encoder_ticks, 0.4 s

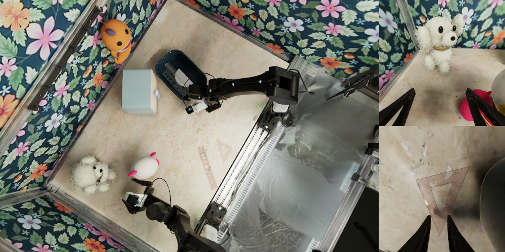R joints 24 105 64 -47 -2 -34, 292 -171 25, 1 4 -100, 85 -53 -1, 30. L joints 3 93 18 59 -4 0, 385 342 101, 95 13 -29, 12 -99 -3, 92. Camera 255 56 1088, 5 -9 -99, -86 -51 0
2323,3246,2776,1517,2026,1660,30,2083,3107,2250,2716,2006,2049,92

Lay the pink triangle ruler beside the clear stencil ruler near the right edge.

2296,3165,2762,1464,2022,1621,24,2083,3107,2250,2716,2006,2049,92
